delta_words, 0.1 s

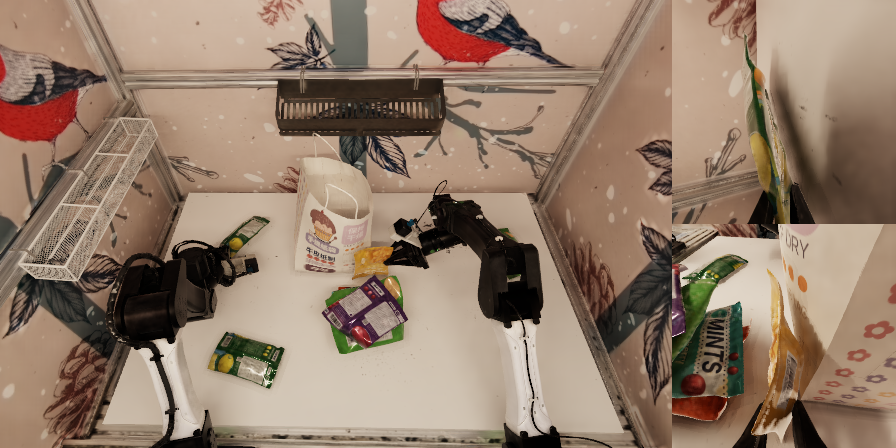R 115 827 570, -89 43 -13, -15 0 99, 19. L -326 872 638, 11 37 92, 4 93 -38, 12. Camera 909, -2 77 64, 100 2 0

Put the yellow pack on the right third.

R open 1 L left 15 up 9 away 14 tipaway 5 ccw 4 tipleft 3 close 2
